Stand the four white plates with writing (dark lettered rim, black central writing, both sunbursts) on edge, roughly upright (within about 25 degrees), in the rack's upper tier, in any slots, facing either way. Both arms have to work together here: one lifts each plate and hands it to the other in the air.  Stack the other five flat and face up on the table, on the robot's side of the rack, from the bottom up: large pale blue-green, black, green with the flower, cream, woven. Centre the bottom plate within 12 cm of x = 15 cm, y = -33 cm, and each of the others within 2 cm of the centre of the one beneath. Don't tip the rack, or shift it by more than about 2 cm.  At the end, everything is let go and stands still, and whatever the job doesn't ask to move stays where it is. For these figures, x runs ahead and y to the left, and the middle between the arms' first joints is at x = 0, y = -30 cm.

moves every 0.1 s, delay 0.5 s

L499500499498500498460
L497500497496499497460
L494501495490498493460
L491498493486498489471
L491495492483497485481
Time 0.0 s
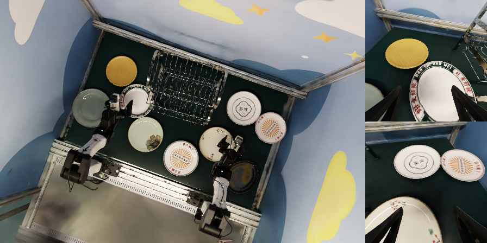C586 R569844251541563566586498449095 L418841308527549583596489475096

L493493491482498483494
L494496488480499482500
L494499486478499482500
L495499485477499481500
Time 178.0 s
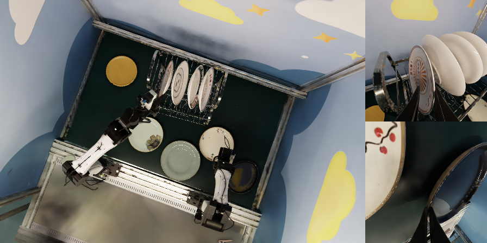C586 R562854207535591479584460465005 L476767303567520571573499432026

R509474495498500490496 L484533482491499510500
R510475497499500490496 L486536483491499511500
R512475499501500489496 L488537486491499511500
R512476500501500489496 L492539489491499511500
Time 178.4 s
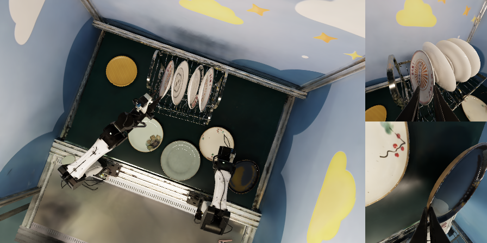C586 R561846208535591478584459465005 L472760299568515572573499432026

R512478500501500489496 L493539490491499511500
R512479500501500489496 L493539490491500511500
R512480500501499489496 L492538489491500511500
R512481500501499489496 L491536489491500510500
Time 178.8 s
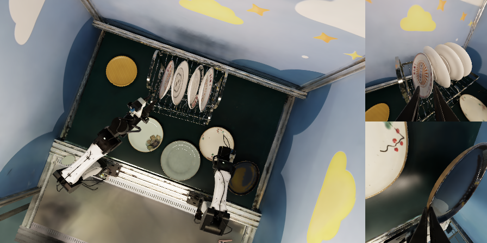C586 R560844207534591475584459466005 L468758295567514572573499432026

R512481501501499489496 L492535489492500510500
R512481501501499489496 L494537492492500510500
R512481501501499489496 L496539494491500510500
R512481500501499489496 L498541495491500511500
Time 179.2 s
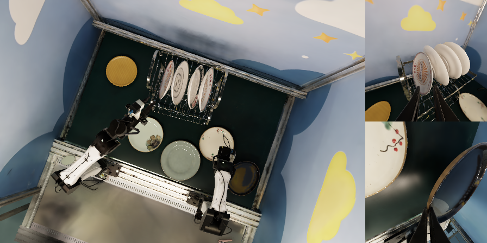C586 R560844207534591475584459465005 L466757293567515573573499432026

R512481500501500489496 L498541495491500511500
R512482500501500490496 L498540495491500510500
R511485500501500491496 L498539495492500510500
R511486500501500492496 L498538495492500510500
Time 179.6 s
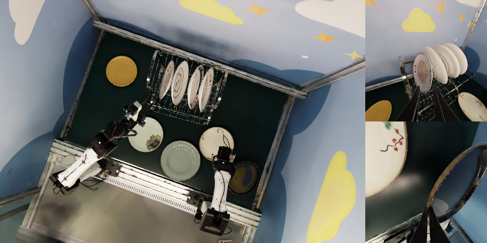C586 R560844207535591475584458466005 L465756292567514573573499432026

R511486500501499492496 L498539495492500510500
R511486500501499492496 L498539495492500510500
R511487500501499492496 L498538495492500510500
R511487500501499492496 L498538495492500510500
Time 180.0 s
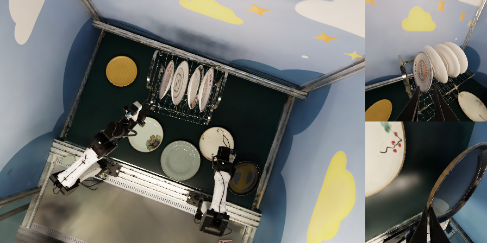C586 R560842207536590476583457465005 L465756292567515573574499432026

R510487500500499492496 L498538495492500510500
R510487500500499492496 L498538495492500510500
R511487500500500492496 L498538495492500510500
R511487500500500492496 L498534496493499509500
R511487500500499492496 L498524497495499506500
R511488500500499492496 L498512499497499503500
R510488500500500492496 L498505499
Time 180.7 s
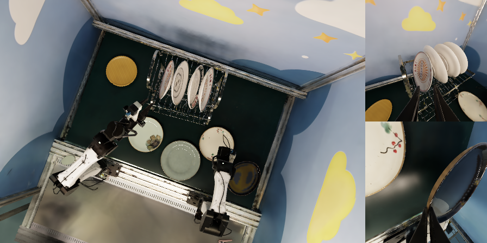C586 R560842207536590476583457465005 L465758291567516572573499432026

R510488500500500492496 L498503499
R510488500500500492496 L498503499
R511488500500499492496 L498502499
R511488500500499492496 L498502499
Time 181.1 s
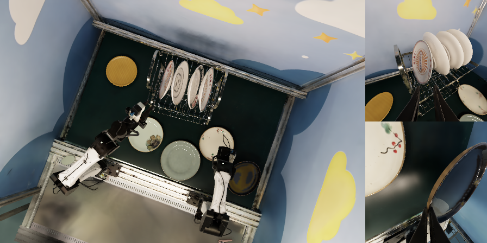C586 R560842207537590476583457465005 L465765290566525571573500432026

R510489500501499493496 L498503499
R508490499501499493496 L498502500
R508490500501499494496 L498502500
R508491499500499494496 L498502499
R508492499500500494496 L499502499
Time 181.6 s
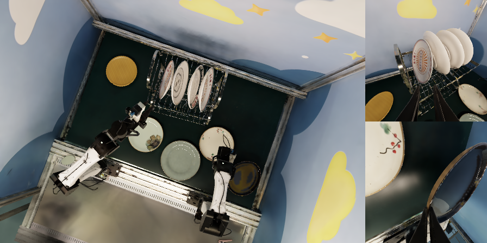C586 R561841207538589476583456465005 L465766290566525571574500432026

R508492499500499494496 L498502500
R501492499500497494496 L493506497496500500500
R494491499500494494496 L487510494494500500500
R481491498500489494496 L476517488488500498500
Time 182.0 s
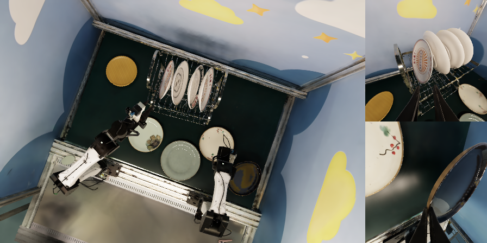C586 R561841207538589477583456465005 L465766290566525571574500432026

R472493495500486495496 L468523485484499497500
R473495491499487495496 L469525486483499497500
R472497489498488496496 L470527484481500496500
R471497489498488496496 L471531483479501496500
R469498490498487496496 L470533482478502497500
